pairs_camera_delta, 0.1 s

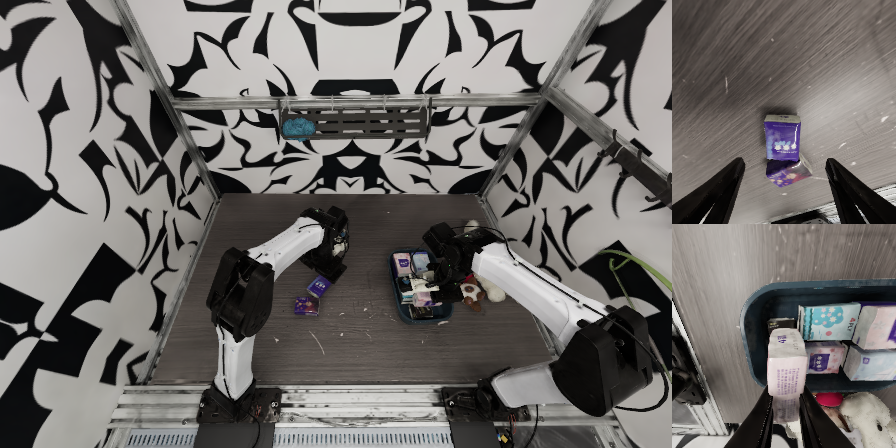R 271 197 714, -2 63 78, -5 -78 63, 20. L -39 152 802, 0 63 78, 80 47 -38, 80. Camera 801, 0 -63 -78

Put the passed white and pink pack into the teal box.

R: position x=+5 y=+6 z=-4 rotation rx=+0.5 ry=+0.9 rz=-1.4 grip=-7 | L: grip=+1
